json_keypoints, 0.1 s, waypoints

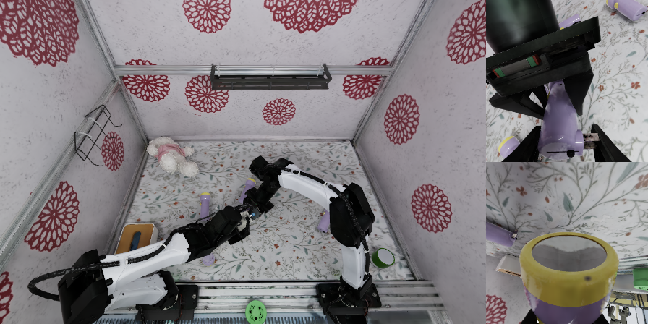R 248 31 127, -30 50 -81, -70 -69 -17, 36. L 218 50 149, 60 -48 -63, -79 -47 -39, 55. Camera -131 53 888, 64 -1 -77, -1 -100 0
{"right": {"points": [284.4, -29.2, 224.1, 267.8, 50.2, 131.4, 228.9, 11.7, 122.0]}, "left": {"points": [146.0, 108.3, 225.2, 188.8, 32.3, 134.6, 247.9, 67.8, 163.6]}}

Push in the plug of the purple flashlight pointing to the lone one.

{"right": {"points": [283.7, -28.8, 224.2, 255.0, 37.7, 128.1, 241.0, 23.8, 124.7]}, "left": {"points": [148.6, 106.1, 229.4, 209.9, 37.9, 150.2, 235.9, 53.8, 163.6]}}
